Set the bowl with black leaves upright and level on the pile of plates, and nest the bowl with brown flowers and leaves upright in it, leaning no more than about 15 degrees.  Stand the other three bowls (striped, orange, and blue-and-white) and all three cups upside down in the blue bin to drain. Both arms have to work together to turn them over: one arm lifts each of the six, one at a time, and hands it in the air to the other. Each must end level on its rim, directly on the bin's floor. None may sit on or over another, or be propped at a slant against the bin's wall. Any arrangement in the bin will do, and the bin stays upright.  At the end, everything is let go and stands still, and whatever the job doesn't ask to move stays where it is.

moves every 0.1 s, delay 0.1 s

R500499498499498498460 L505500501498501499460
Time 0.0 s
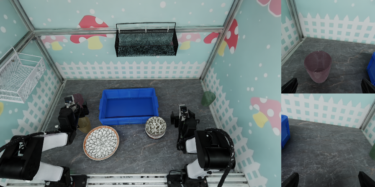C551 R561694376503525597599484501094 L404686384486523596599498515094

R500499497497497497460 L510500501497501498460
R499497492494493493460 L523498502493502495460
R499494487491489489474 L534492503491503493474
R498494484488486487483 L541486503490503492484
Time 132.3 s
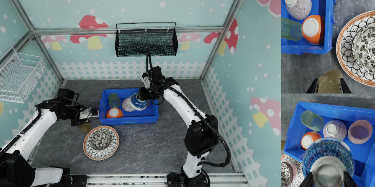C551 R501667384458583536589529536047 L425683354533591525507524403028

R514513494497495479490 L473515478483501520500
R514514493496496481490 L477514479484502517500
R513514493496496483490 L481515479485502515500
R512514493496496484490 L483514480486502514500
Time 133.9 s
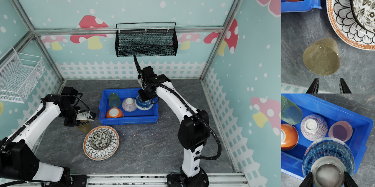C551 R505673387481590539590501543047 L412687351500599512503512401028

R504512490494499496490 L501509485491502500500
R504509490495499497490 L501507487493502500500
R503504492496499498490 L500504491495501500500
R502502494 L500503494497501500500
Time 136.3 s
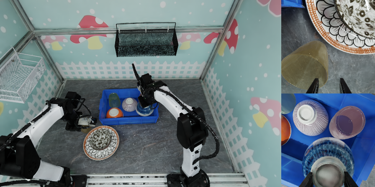C551 R505688385484593533589500545047 L412696347500600504501504400028

R497531504502500501490 L499515506
R497524504 L499512506
R497520503 L499510505
R498517501 L499509505
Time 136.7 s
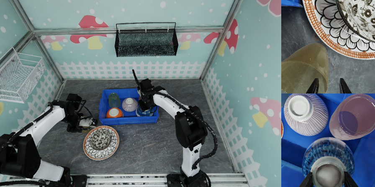C551 R505695385484593534589500545047 L412699347500600505501505400028

R499517499 L498509504
R500515499500501500490 L498508503
R499514499 L499508502499500501500
R499511499 L499506502
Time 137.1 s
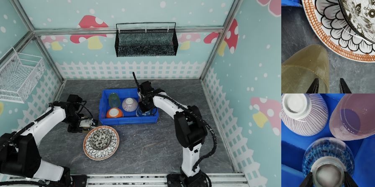C551 R505699385484593534589500545047 L412701347500600505501505400028

R500513498 L498506502
R501515497 L497506502
R501515496 L497507501
R501512497 L497506501
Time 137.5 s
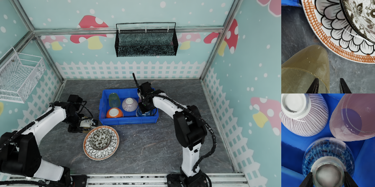C551 R506701385484593534589499545047 L412702347500600505501505400028

R500509498 L497505501
R500507499 L498503502
R500507498 L498503502
R500508498 L497503502
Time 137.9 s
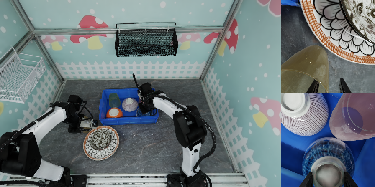C551 R505701385483592534589499545047 L412702347500600505501505400028

R501507498 L497503502
R501504499 L498503502
L498501501
hold
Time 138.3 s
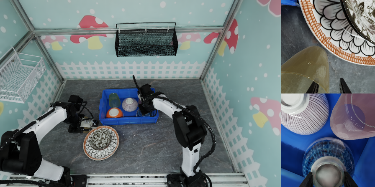C551 R506703384484593534590500545047 L412703348500600504501504400028

hold
hold
R500500499499500500519 L499500500500500500472
R500500500499500500519 L499500500500500500472
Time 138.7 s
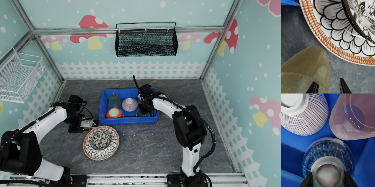C551 R506703384484593534590500544047 L412703348500600504500504400011

R500500500499500500517 L499500500500499500490
hold
hold
hold
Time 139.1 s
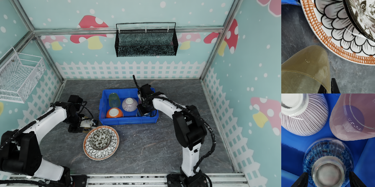C551 R505703385483592535590500544064 L412703348500600505501505400004

hold
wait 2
R501501498
R501501498
hold
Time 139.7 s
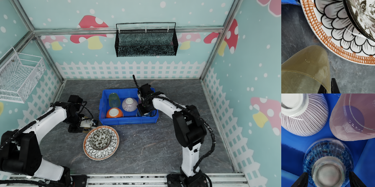C551 R505703384484593534590500544064 L412703348500600505501505400004

hold
hold
hold
hold
R500494500500500501524 L500493500
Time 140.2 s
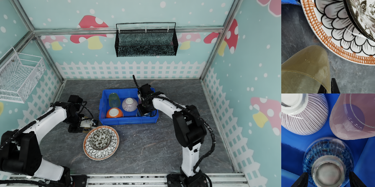C551 R506703384484593534590500544064 L412703348500600505501505400004

R500488499500500501524 L500485500
R499478495499501506513 L500464500
R499470491498502511500 L500444502
R498469487498503515500 L503437504503500498497
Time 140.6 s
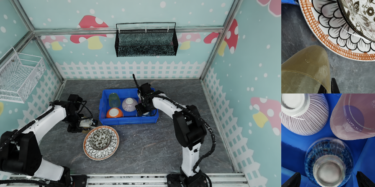C551 R505701383482593531590502544088 L412696348500600503501503400004

R498466488499504517500 L506440498503500496497
R498470488499504517500 L507447491502499494497
R498478483496503518500 L516453490505498488497
R498483480495503519500 L525456491509498482497
